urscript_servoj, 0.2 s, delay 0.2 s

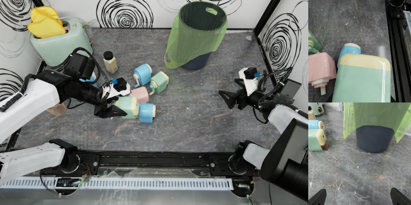R joints -30 64 20 -2 -60 -40, 274 -296 114, 74 57 -37, 61 -79 -1, 92. L joints -22 63 42 -45 44 52, 171 108 141, 0 -75 -66, -100 -6 6, 56. Camera -129 -1 703, 49 0 -87, 1 -100 0
servoj([-0.5294, 1.1084, 0.3545, -0.0404, -1.0406, -0.7043]) # right
rq_move(2) # right
servoj([-0.3860, 1.0998, 0.7325, -0.7818, 0.7700, 0.9160]) # left
rq_move(100) # left

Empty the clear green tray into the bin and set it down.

servoj([-0.2769, 1.0828, 0.4409, -0.0835, -1.0556, -0.6166]) # right
rq_move(0) # right
servoj([-0.3754, 1.3735, 1.0659, -0.8518, 0.8921, 1.0132]) # left
rq_move(143) # left
